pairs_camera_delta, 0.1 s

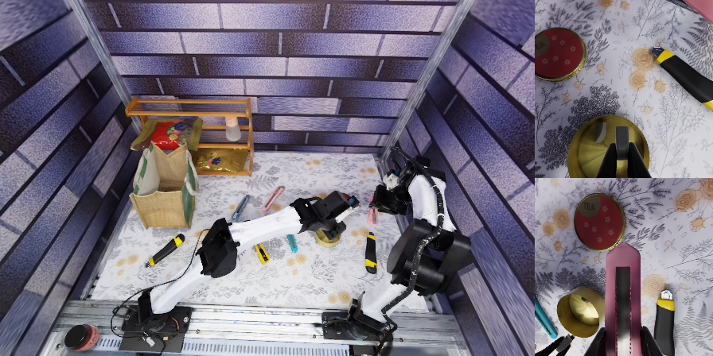R 374 100 815, -19 39 90, 91 41 2, 27. L 246 164 826, 58 26 77, 45 69 -57, 10. Camera 849, 0 -63 -77

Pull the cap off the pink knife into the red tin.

R: grip=-27 | L: position x=-3 y=+7 z=+5 rotation rx=-0.9 ry=-0.5 rz=+1.1 grip=-10
